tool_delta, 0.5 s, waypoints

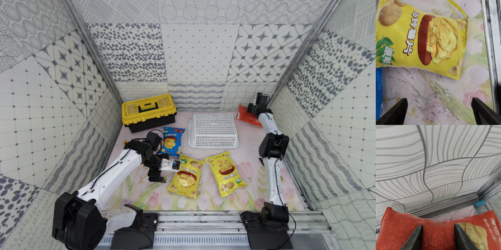R 500 715 750, 23 58 78, 96 0 -29, 40. L -109 668 236, 39 92 -6, -14 -1 -99, 86. Camera 799, 0 78 63, 100 0 0

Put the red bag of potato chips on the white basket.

R496500500500498500501 L500500500500500500501
